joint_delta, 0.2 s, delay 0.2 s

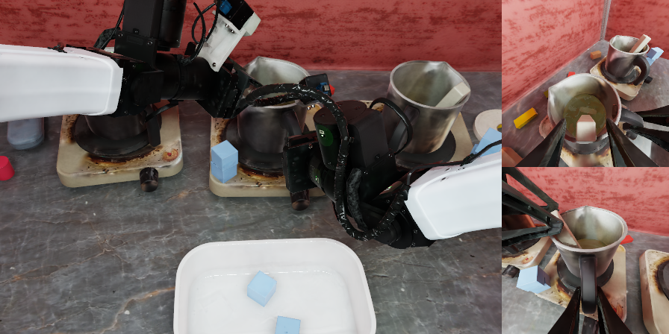R joints 40 101 46 29 18 10, 395 -50 121, 86 29 -41, 32 -95 0, 17. L joints -23 108 74 4 26 13, 461 24 180, 54 -71 -45, -80 -60 1, 48. Camera -85 29 599, 67 -2 -74, 0 -100 2

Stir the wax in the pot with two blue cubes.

R500500500500500500483 L500512493519502496501
